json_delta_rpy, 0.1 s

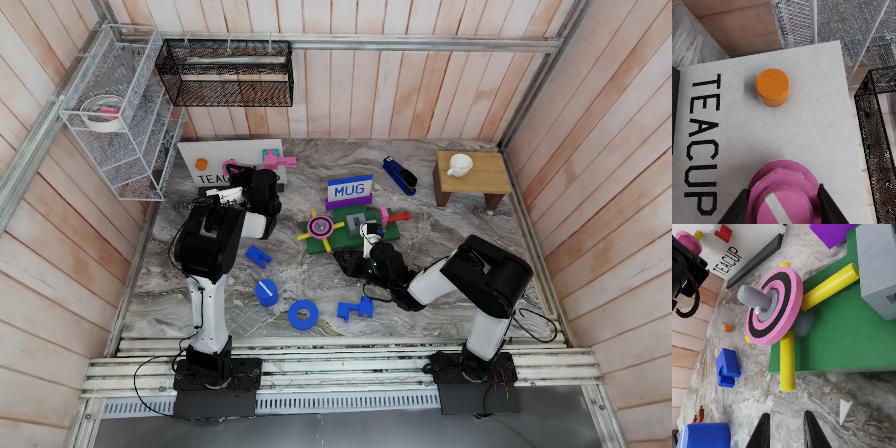R 287 8 58, 61 68 -40, 22 -64 -74, 22. L 511 311 139, 74 67 -9, 18 -7 98, 40. Camera -180 50 950, 54 -3 -84, -3 -100 2

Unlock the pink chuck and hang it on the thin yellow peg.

{"left": {"rotation": {"roll": -0.1, "pitch": 0.0, "yaw": 0.1}, "grip": 0.00}}
